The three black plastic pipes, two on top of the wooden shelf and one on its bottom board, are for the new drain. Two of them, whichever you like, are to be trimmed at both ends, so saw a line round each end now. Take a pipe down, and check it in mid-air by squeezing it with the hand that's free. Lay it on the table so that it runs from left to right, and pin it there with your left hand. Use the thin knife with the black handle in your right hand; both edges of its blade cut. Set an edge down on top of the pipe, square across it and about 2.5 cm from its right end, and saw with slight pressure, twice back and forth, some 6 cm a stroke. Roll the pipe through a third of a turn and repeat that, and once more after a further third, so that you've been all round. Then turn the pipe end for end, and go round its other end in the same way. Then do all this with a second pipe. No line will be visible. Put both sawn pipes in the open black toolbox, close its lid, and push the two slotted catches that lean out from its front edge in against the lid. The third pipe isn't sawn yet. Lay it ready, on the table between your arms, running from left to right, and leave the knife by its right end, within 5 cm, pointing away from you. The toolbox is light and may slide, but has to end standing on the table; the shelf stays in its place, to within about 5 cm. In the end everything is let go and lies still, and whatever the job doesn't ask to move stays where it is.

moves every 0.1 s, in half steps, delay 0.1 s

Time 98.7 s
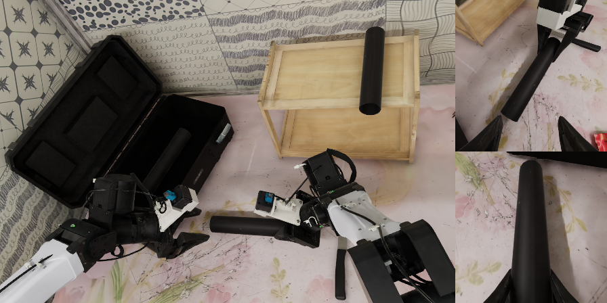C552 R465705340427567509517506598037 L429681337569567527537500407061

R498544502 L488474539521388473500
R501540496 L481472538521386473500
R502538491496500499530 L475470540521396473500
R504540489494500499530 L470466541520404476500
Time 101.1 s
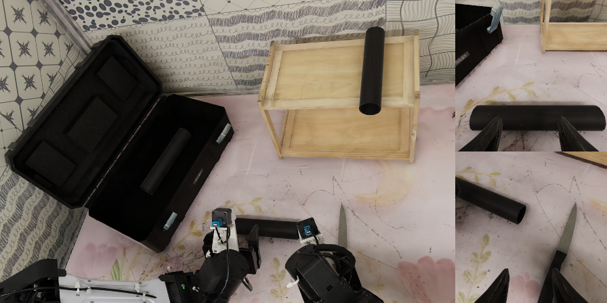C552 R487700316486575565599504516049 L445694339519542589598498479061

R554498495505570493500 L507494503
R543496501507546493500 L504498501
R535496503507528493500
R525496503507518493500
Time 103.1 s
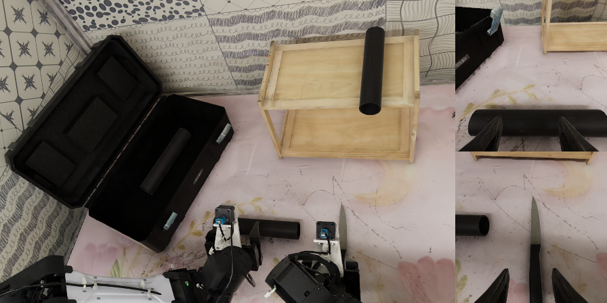C552 R493700317508570571599503486049 L446696342517543589598502480061

R506546527524500499500 L517538545498506490500
R507542525522500500500 L520538527498508488500
R506532517516500501500 L517538505494508489500
R509528513512502500500 L510546488486506493500
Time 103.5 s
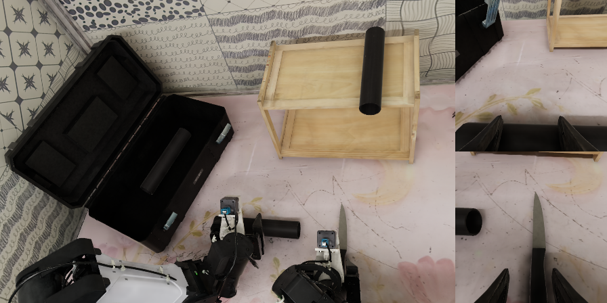C552 R493709319509565575599501488049 L446703349516543589598501481061

R508514509508502500500 L503546483485506499500
R511510504506502501500 L497556476478508502500
R514508499 L492566471475508507500
R516514497502502498500 L491572467471508508500
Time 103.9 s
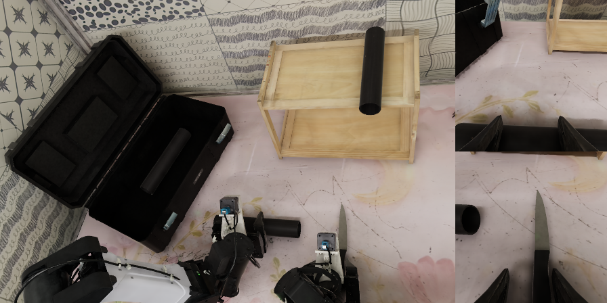C552 R492712321508563577599502488049 L446703350517542589598498482061

R517516494 L489578464469508508500
R515514495 L488580462469510508500
R516508497 L487586458467510509500
R516506497 L487590456466512511500
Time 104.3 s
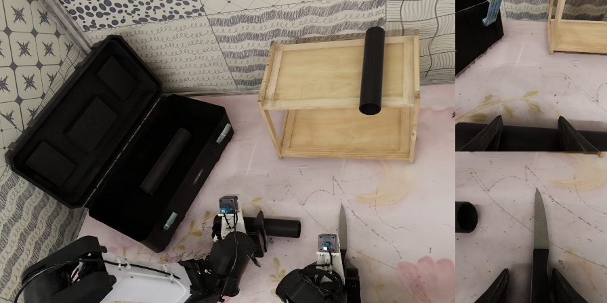C552 R493713320509563577599502488049 L446703350516542589599496484061

R516506497 L486594452464512511500
R516506497 L485600448462514514500
R512506498 L483602448462514514500
R506502499 L483600448462514514500
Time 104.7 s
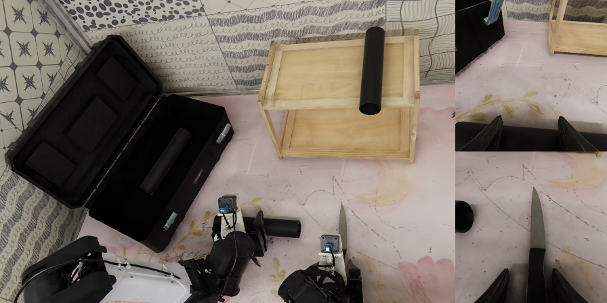C552 R494714320509563577599501487049 L446703350516542589599494485061

R504502497 L485602448462516516500
R504502497 L485602448462516516500
R502502498 L485602448462516516500
L485602448460516516500
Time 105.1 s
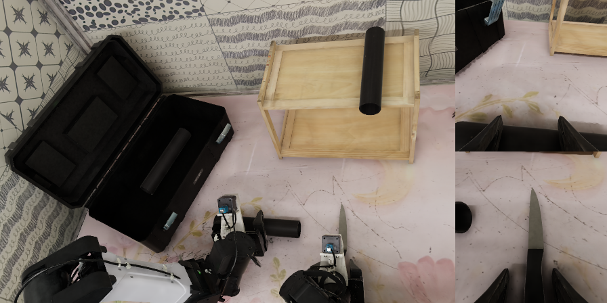C552 R494714320509562578599501487049 L446703350516542589599494486061

L485602448462516516500
L485602448462516516500
L483602446462516516500
L485602448462516516500
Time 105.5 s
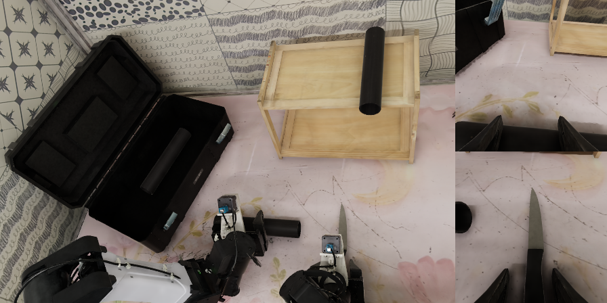C552 R494714320510562578599501487049 L446703350515542589599494486061

L485602446462516516500
L485602448462516516500
L483602448462516516500
L485602448462516516500
L485602446462516516500
L485602446462516516500
L483602448462516516500
R502502498498500498460 L485602448462516516500
R502502498498500498460 L485602448463516518500
R502502498498500498471 L483602448463516518500
R500502500498500498483 L483602448462516516500
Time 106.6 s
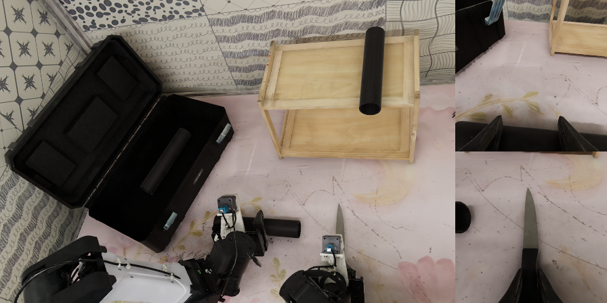C552 R495714320510562578599501487018 L446703350515542589599494486061

R500502500498498498483 L485602448462516516500
R498500500500500500483 L485602448462516516500
R491482506506500511490 L485602446463516518500
R482464510513502522490 L485602448463516518500
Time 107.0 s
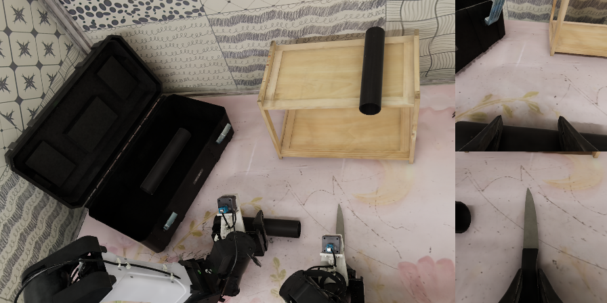C552 R495714320510563577599501487018 L446703350515542589599494486061

R466440513523504544490 L485602448463516518500
R449418519534506567490 L485602448463516518500
R433408520538506588490 L485602448463516518500
R418406519539504602490 L485602448462518516500
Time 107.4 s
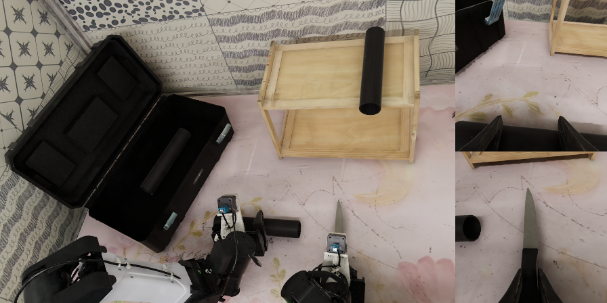C552 R493709320505559581598515484018 L446703350515542589599494486061

R413406514537502611490 L483602448462518516500
R412404510534500616490 L485602448462518516500
R415402503530498618490 L485602448462518516500
R416398499526494619490 L485602448462518516500
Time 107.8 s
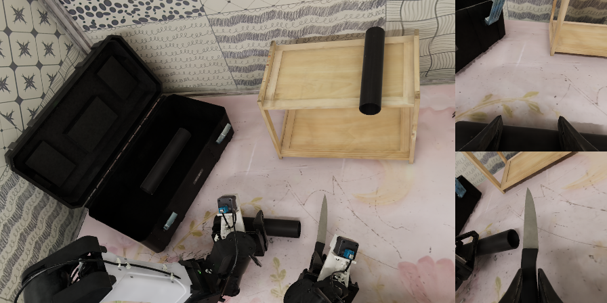C552 R484703321486547587582555484018 L446703350515542589599494486061

R421400492522492618490 L485602448462518516500
R425400485518488617490 L485602448462518516500
R430408477512486612490 L485602448462518516500
R436416474509482606490 L485602448462518516500
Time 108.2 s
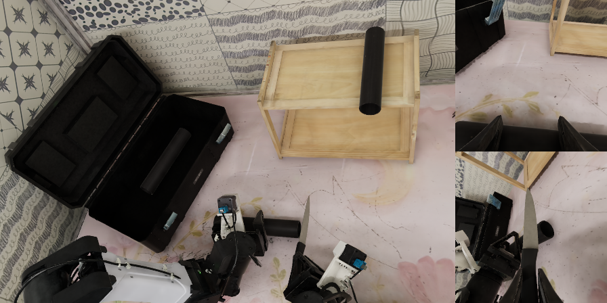C552 R476697319468532589548586487018 L446703350515542589599494486061

R442440475504484589490 L485602448462518516500
R451460477499484574490 L485602448462518516500
R462476483498488551490 L485602448462518516500
R471488488499490535490 L485602448462518516500
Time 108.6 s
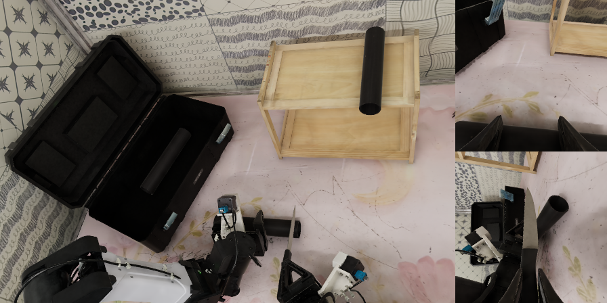C552 R469696315456524587519597483018 L446703350515542589599494486061

R476480493503492526490 L485602448462518516500
R478470494507492523490 L485602448462518516500
R481458496510492520490 L485602448462518516500
R483458497512492520490 L485602448463518518500
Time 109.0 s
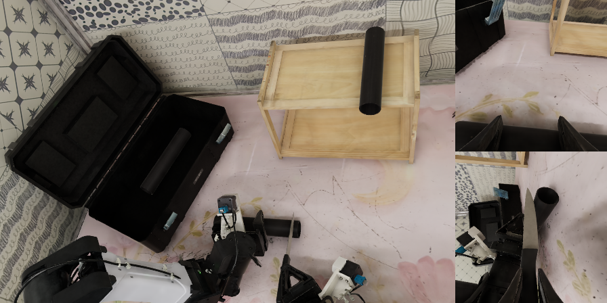C552 R468699314454525585514597479018 L446703350515542589599494486061

R483460497512494518490 L485602448462518516500
R485460497512494518490 L485602448462518516500
R485466499509496514490 L485602448462518516500
R490472500509496513490 L485602448462518516500
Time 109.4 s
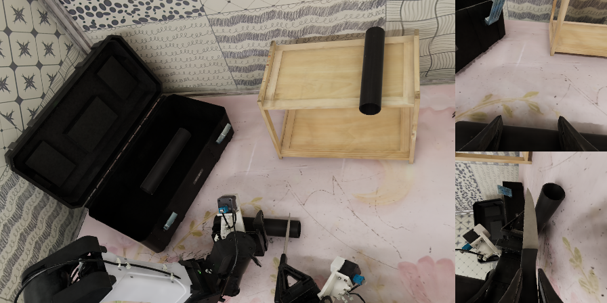C552 R467697314452522585511598481018 L446703350515542589599494486061

R494480499506498509490 L485602448462518516500
R496486501505498505490 L485602448463518518500
R498494500 L485602448463518518500
L485602448462518516500
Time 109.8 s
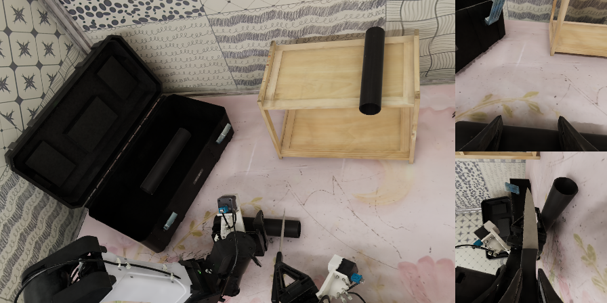C552 R466694314450517585506599484018 L446703350515542589599494486061

L485602448462518516500
L485602448462518516500
R502504500 L485602446463518518500
L485602448462518516500
L485602448462518516500
L485602448462518516500
L485602448462518516500
L485602448462518516500
L485602448462518516500
R495528505494502493490 L485602448462518516500
R489552508489502488490 L485602448462518516500
R487556509489502488490 L485602448462518516500
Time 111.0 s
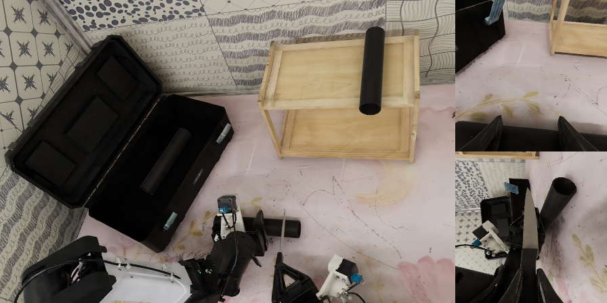C552 R466697314450520585509598483018 L446703350515542589599494486061

R487536509494502493490 L485602448462518516500
R493522506495502497490 L485602448462518516500
R498520500493502495490 L485602448463518518500
R499520525493506497490 L485602448462518516500
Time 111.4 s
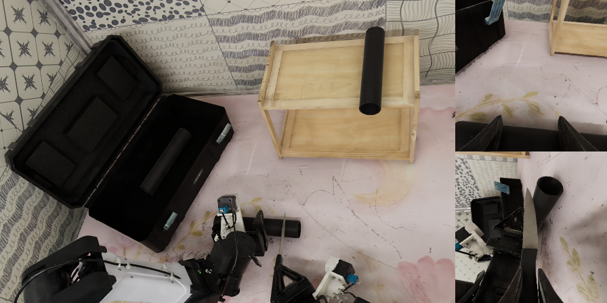C552 R465701315451522585512598482018 L446703350515542589599494486061

R498520549493512497490 L485602448462518516500
R501524575496518499490 L485602448463518518500
R508528588496522499490 L485602448462518516500
R509526564494516499490 L483602448463518518500
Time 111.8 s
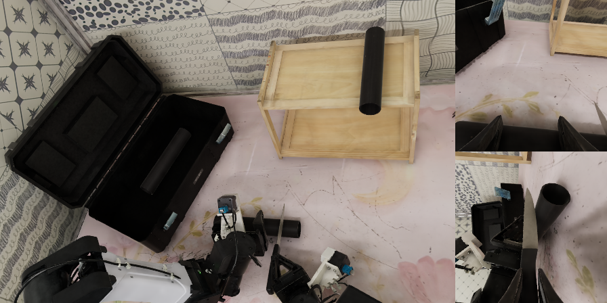C552 R463701323456521587510598482018 L446703350515542589599494486061

R512526547494512499490 L485602448462518516500
R511524534494510499490 L485602448462518516500
R505518503491504498490 L485602448462518516500
R500514469491496498490 L483602448463516518500
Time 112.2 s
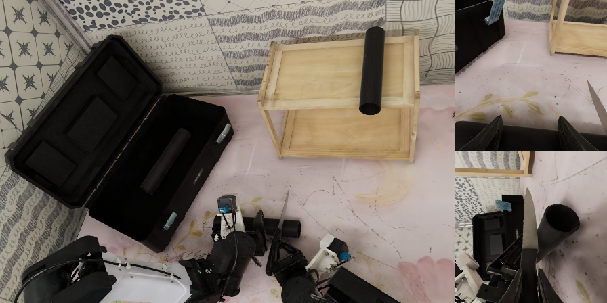C552 R464703330461520590509598483018 L446703350515542589599494486061

R499510433489488496490 L485602448462516516500
R498508411489482494490 L483602448462518516500
R498510431489486494490 L485602448462518516500
R502514449491490496490 L485602448463518518500
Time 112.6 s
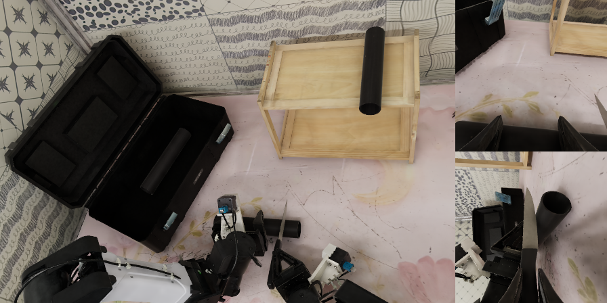C552 R464701322456521587511598482018 L446703350515542589599494486061

R504516458491492496490 L485602448463518518500
R504518491491500498490 L483602448463518518500
R501520526493508497490 L485602448462518516500
R505524564494516499490 L485602448462518516500
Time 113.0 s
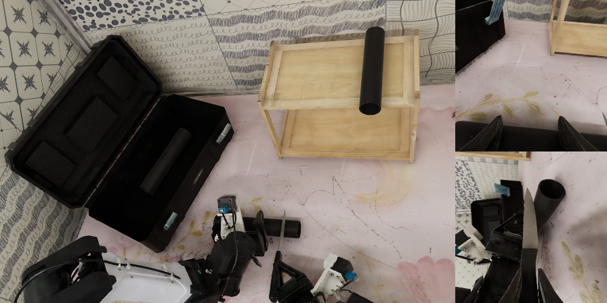C552 R464701317453521586512598482018 L446703350515542589599494486061

R505526587494520501490 L485602448462518516500
R509524565494516499490 L483602448463518518500
R509524545494512499490 L485602448463518518500
R509524535494510499490 L485602448463518518500
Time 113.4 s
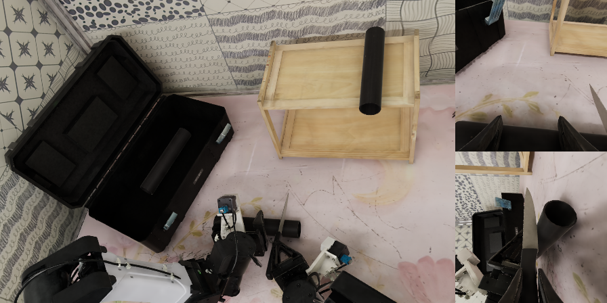C552 R464702328460520589510598482018 L446703350515542589599494486061

R503518504492502500490 L485602448462518516500
R500514469491496498490 L483602448462518516500
R499510433489488496490 L483602448462518516500
R498508411489482496490 L485602448462518516500
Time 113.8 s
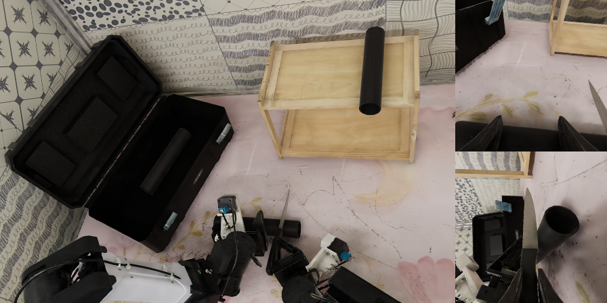C552 R465702329460520590509598483018 L446703350515542589599494486061

R498510431489486496490 L483602448463518518500
R501514447489490496490 L485602448463518518500
R504516458491492496490 L483602448462518516500
R505490464496494503490 L483602448462518516500
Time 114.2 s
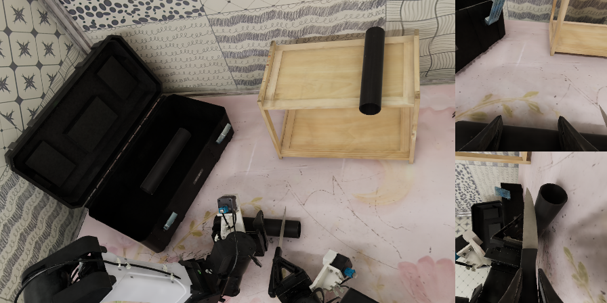C552 R464701318454521586512598482018 L446703350515542589599494486061

R505464476502496510490 L483602448462518516500
R504466489502498510490 L488602460463518518500
R500472498502500510490 L489602474465518517500
R499490504 L495602495466518515500
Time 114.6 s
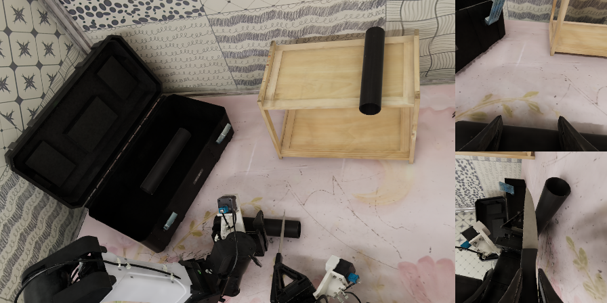C552 R465698315451519585510598484018 L446703350515542589599494486061

R502496510 L500602510468518515500
R504494520 L502602522468520515500
R504494528 L503602524469520517500
R503492534499502504490 L501604524469520517500
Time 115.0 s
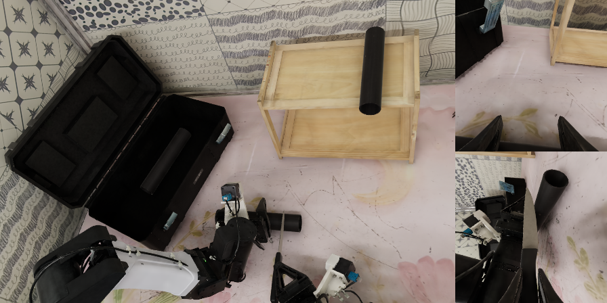C552 R465698315450520585510598483018 L448703359515540591599493487061

R497490537 L501604524469520517500
R497494537500500502490 L499604515469520517500
R497498535 L497604507471518516500
R498498531 L494590493475516515500
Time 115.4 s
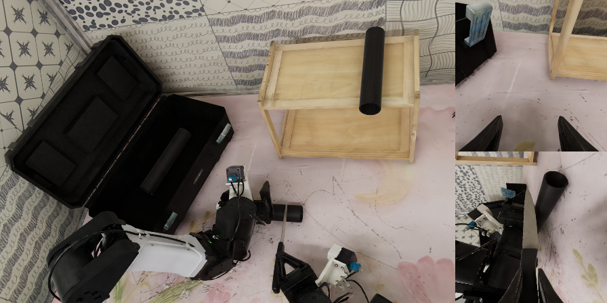C552 R467697321452519586509598483018 L451703369516539591599494485061

R497496527 L493578485478514513500
R496494519 L493556487484514511500
R495494513 L497532496491512508500
R494496509 L500512500497510505500
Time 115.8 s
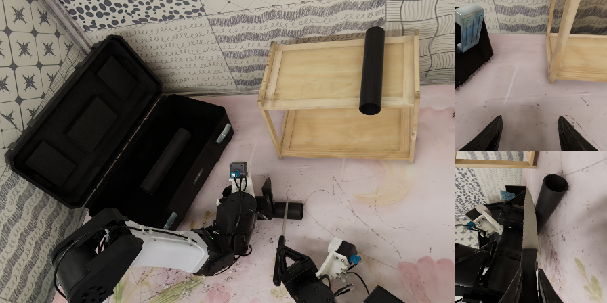C552 R467698323452519585509598483018 L452703371518539591598497482061

R494494509 L499490506500508502500
R496494511 L498474502502506502500
R496492511 L497460496
R498494509 L493458477498504500500
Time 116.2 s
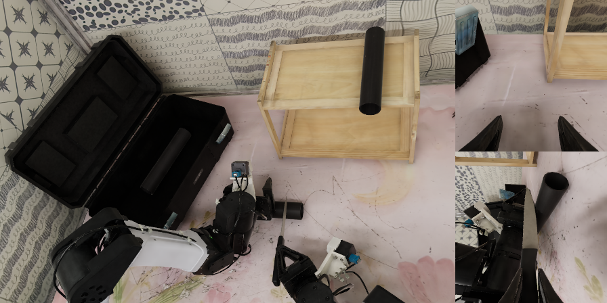C552 R467697324451519585509598483018 L452703371519539590598499480061

R499498504 L490456459
L485480446495502497500
L483510438493500497500
L482534453491498498500
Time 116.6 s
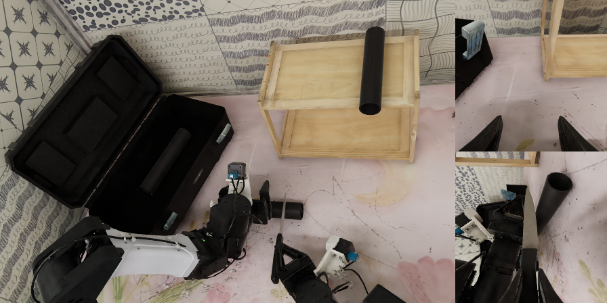C552 R466697324451519585509598483018 L452699365521540589597500477061

L481542469493496497500
L481542477491496496500
L483548477487496497500
L483548479485498499500
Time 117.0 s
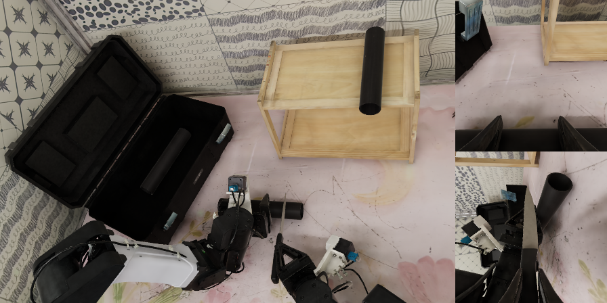C552 R466697324451519585509598483018 L450703361521543588597499478061

L482558473480498504500
L479566468477500507500
L478574462473502509500
L476580460472502512500
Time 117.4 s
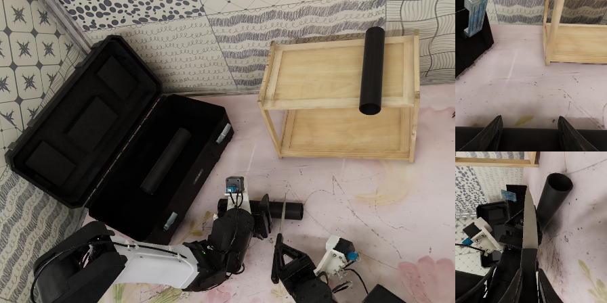C552 R466697324451519585509598483018 L450703360520543588598496480061

L476582460472504512500
L477586458470504512500
L474592454466506515500
L474596450464506515500
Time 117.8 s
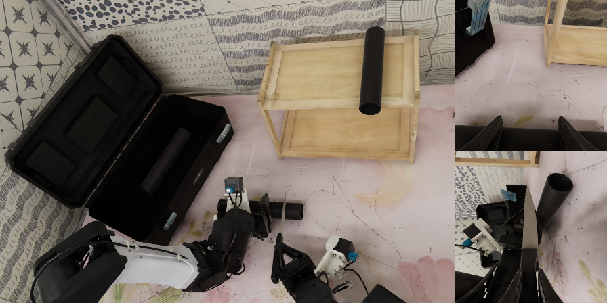C552 R466697325451519585509598483018 L450703360519542589598494482061

L473602448463508518500
L473604446463508518500
L473604446463510520500
L473604446463510520500
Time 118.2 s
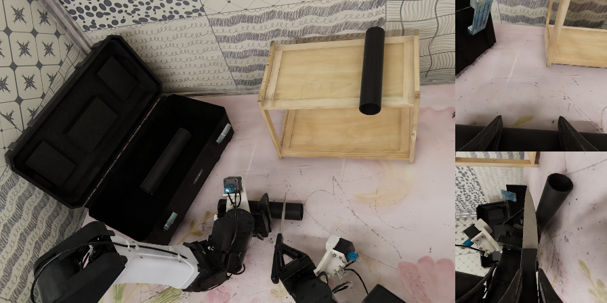C552 R466697325451519585509598483018 L450703360519542589598492483061

L473604446463510520500
L473604446463510520500
L473604446463510520500
L473604446463510520500
L473604446463510520500
L473604446463510520500
R502512502495502497490 L473604446464510522500
R505526505493504493490 L473604446464510522500
R505536505490502492490 L473604448464510522500
R505544503490502492490 L473604448464510522500
R504532501493502493490 L473604448464510522500
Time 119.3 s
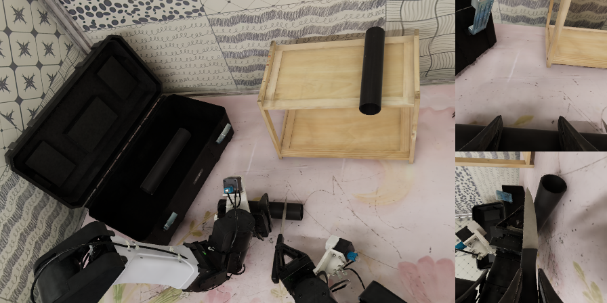C552 R467700325452523585511597480018 L450703360519542589598492483061

R502520498495500495490 L473604448464512522500
R506520519495506497490 L473604448463512520500
R507522544495510497490 L473604448463512520500
R510526569496514499490 L473604446463510520500
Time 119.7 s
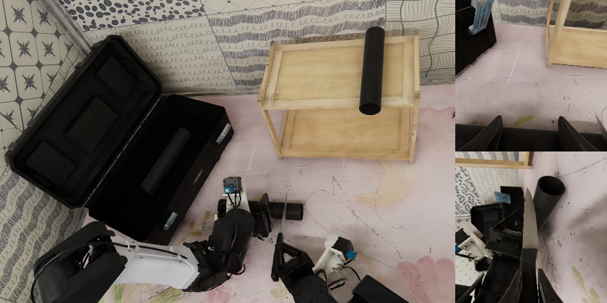C552 R466701329454522586510598481018 L450703360518542589598492483061

R514528579496516499490 L473604448463512520500
R513524553496512499490 L473604448464512522500
R509524535496508499490 L473604448464512522500
R509522525496506499490 L473604448464512522500
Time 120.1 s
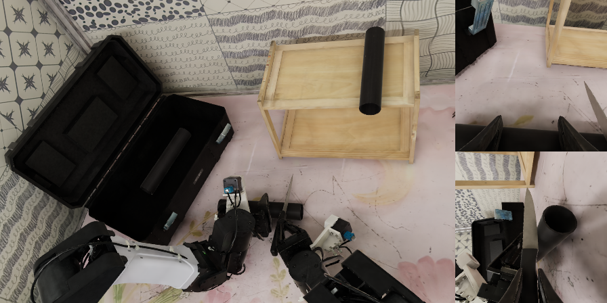C552 R467702340460520589508598481018 L450703360518542589598492483061

R503516495493500497490 L473604448464512522500
R498512462493494497490 L473604448464512522500
R495508424491488496490 L473604448464512522500
R494504401489484494490 L473604448463510520500
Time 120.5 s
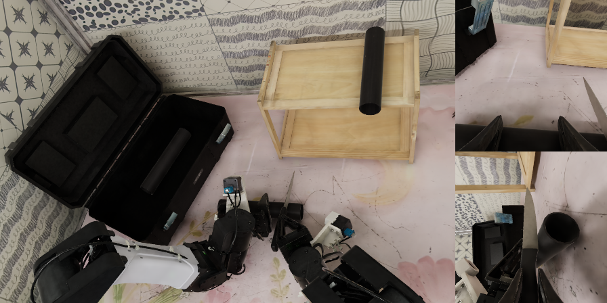C552 R468703341461520590508598482018 L450703360518542589598492483061

R494508420491486494490 L473604448464512522500
R499512437491490494490 L473604448464512522500
R504516448491492496490 L473604448463512520500
R504516481491498496490 L473604448463512520500
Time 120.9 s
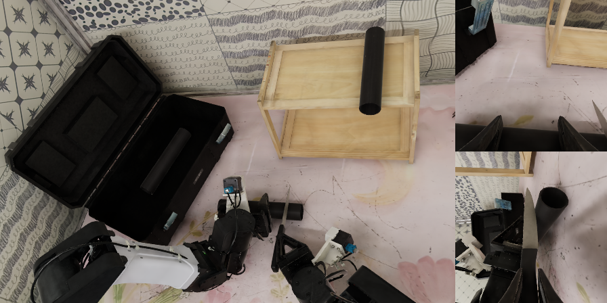C552 R467701330455521587510598481018 L450703360518542589598492483060

R504518518493504497490 L473604448463512520500
R507522554496510499490 L473604448463512520500
R509526576496514501490 L473604448464512522500
R511524555496512499490 L473604448464512522500
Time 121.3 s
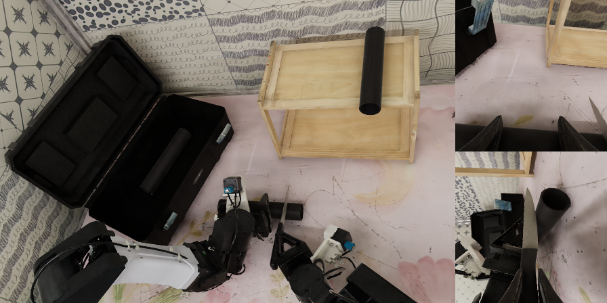C552 R467701334457521588510598481018 L450703360518542589598492483060

R510524537496508499490 L473604448464512522500
R509522525496506499490 L473604448463512520500
R503516493494500499490 L473604448463512520500
R498510460491494498490 L473604448464512522500
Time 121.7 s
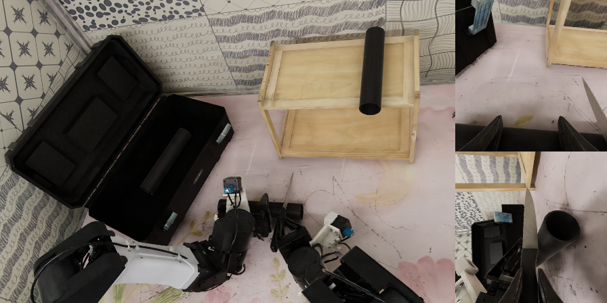C552 R468703342461520590508598482018 L450703360518542589598492483060

R495506424491488496490 L473604448464512522500
R494504401489484496490 L473604448464512522500
R494508420491486496490 L473604448463512520500
R497512437491490496490 L473604448463512520500
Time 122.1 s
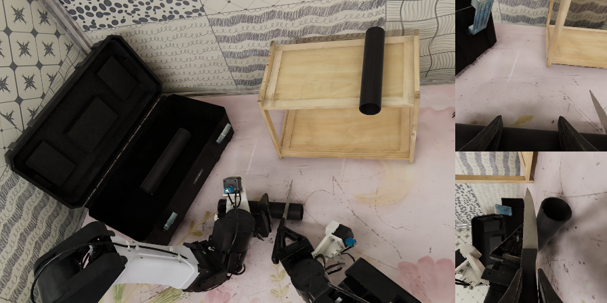C552 R467701334457521588510598481018 L450703360518542589598492483060

R502516449491492496490 L473604448463512520500
R505490454496494501490 L473604448463512520500
R505464464503496505490 L473604448463512520500
R506466478503498505490 L476604460463512520500
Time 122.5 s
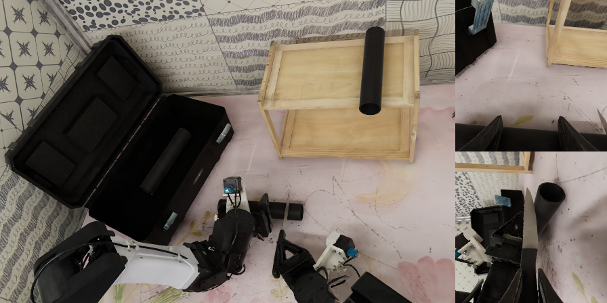C552 R467700327454522586511598481018 L450703360518542589598492483060

R502476487503498505490 L478604474466512521500
R503496493 L483604495467512519500
R504504497 L490604512469512519500
R506502507 L493604524469514519500
